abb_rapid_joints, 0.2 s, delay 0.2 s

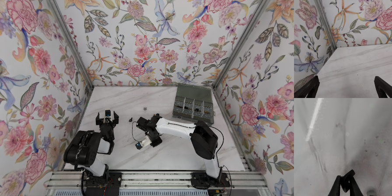R joints 59 116 88 -62 0 -62, 200 18 51, -1 -2 -100, 87 50 -2, 16. L joints -7 91 11 77 -23 12, 361 329 143, 96 29 -5, 27 -94 -23, 95. Camera -126 57 890, 64 0 -77, 0 -100 0
T_ROB_R: MoveAbsJ [58.8,116.5,88.1,-61.9,0.4,-62.0], vmax, fine, tool0;
T_ROB_R: g_MoveTo 15.8;
T_ROB_L: MoveAbsJ [-6.7,91.4,11.4,77.1,-23.0,12.0], vmax, fine, tool0;
T_ROB_L: g_MoveTo 94.6;

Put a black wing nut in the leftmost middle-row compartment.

T_ROB_R: MoveAbsJ [39.5,113.7,96.0,-68.8,1.2,-63.7], vmax, fine, tool0;
T_ROB_R: g_MoveTo 0.0;
